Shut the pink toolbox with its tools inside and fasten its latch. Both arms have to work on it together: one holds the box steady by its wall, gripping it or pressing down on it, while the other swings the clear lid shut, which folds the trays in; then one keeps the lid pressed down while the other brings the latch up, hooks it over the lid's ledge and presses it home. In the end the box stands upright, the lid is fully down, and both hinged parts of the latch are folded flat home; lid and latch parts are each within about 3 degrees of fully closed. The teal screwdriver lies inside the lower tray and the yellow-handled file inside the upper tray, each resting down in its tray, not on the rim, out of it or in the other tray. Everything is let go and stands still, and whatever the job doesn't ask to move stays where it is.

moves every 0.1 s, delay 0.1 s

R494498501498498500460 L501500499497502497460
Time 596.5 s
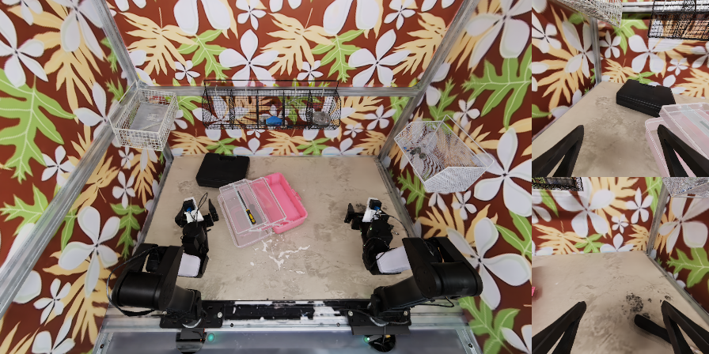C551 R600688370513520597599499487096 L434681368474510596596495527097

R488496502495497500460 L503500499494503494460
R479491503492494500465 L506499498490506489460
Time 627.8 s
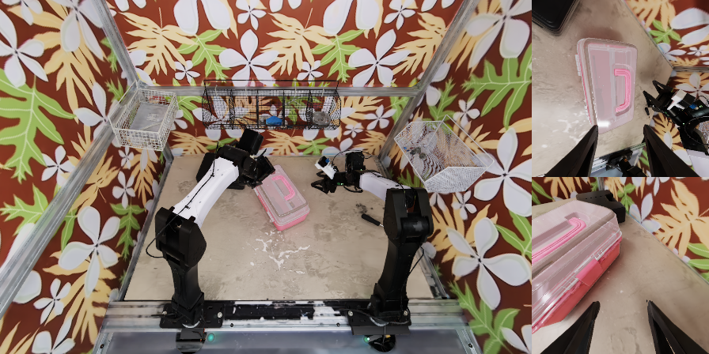C551 R556691406428558538548501588060 L503660383543583536575445537060

hold
hold
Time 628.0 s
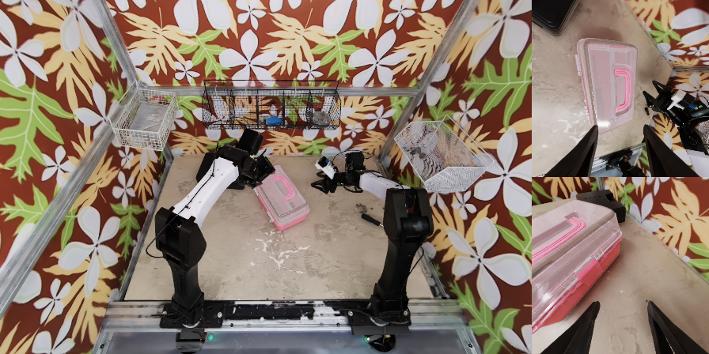C551 R556691406428558538548501588060 L503660383543583536575445537060

hold
hold
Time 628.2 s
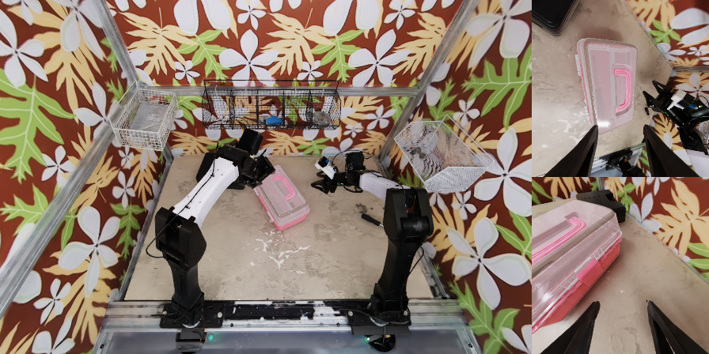C551 R556691406428558538548501588060 L503660383543583536575445537060

hold
hold
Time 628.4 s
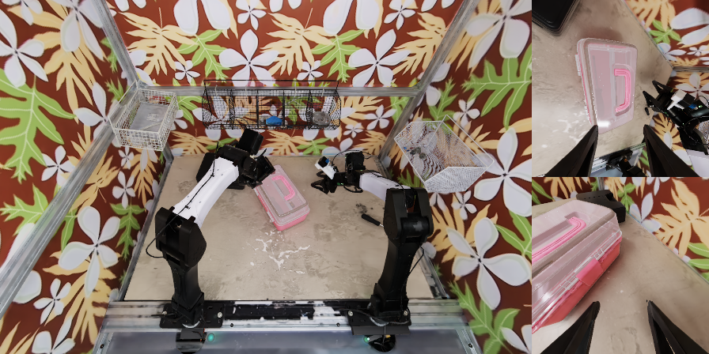C551 R556691406428558538548501588060 L503660383543583536575445537060

hold
hold
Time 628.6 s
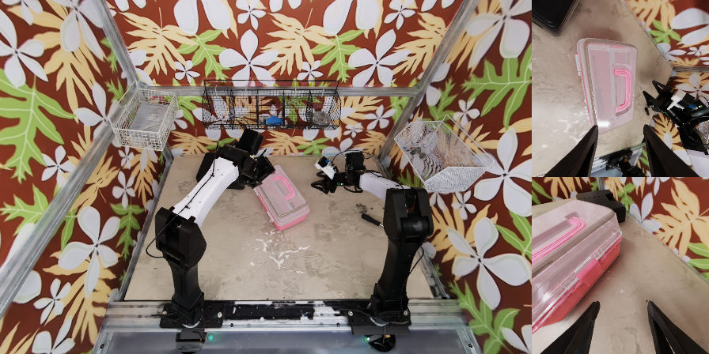C551 R556691406428558538548501588060 L503660383543583536575445537060

hold
hold
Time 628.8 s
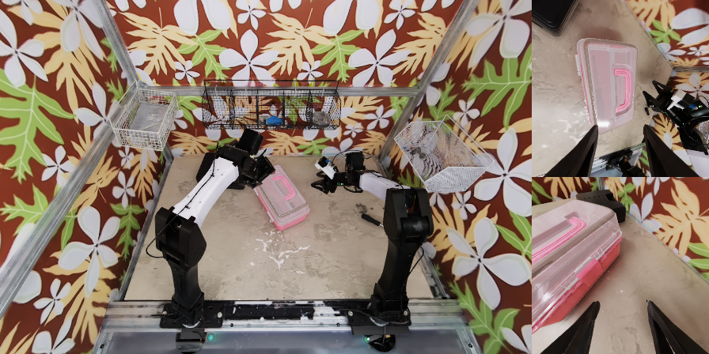C551 R556691406428558538548501588060 L503660383543583536575445537060

hold
hold
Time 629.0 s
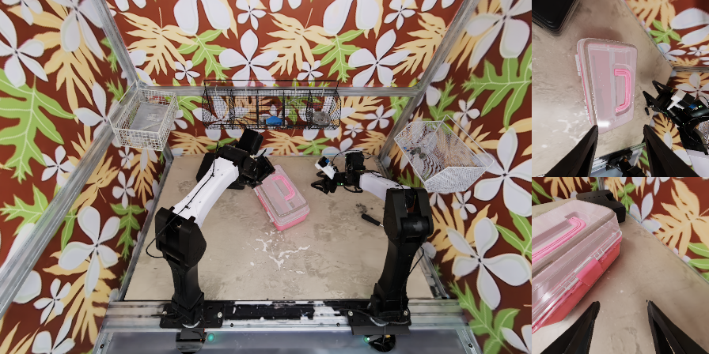C551 R556691406428558538548501588060 L503660383543583536575445537060

done
